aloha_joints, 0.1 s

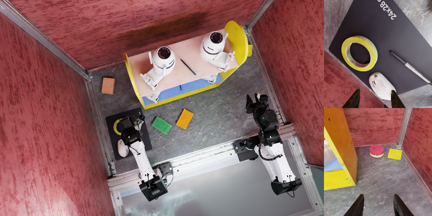R joints -2 32 25 -14 6 3, 269 -331 218, 93 -14 -35, -15 -99 1, 38. L joints 10 82 61 -57 -9 56, 275 377 125, 17 19 -97, -70 -67 -26, 38. Camera 186 209 1328, 14 -4 -99, -29 -96 0
[0.173, 1.430, 1.068, -0.993, -0.157, 0.985, 0.41, -0.029, 0.552, 0.440, -0.240, 0.096, 0.052, 0.42]

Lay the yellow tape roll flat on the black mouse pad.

[0.167, 1.399, 1.094, -1.041, -0.161, 0.970, 0.41, -0.029, 0.552, 0.440, -0.240, 0.096, 0.052, 0.42]
